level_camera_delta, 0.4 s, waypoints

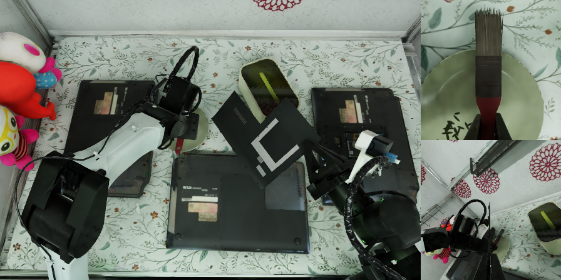R 189 561 224, -52 0 86, 68 61 41, 2. L -72 776 375, 10 90 42, 98 -3 -17, 13. Camera 821, 0 92 39, 100 0 0

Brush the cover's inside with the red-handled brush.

R500500500500500500498 L491517498499500503487
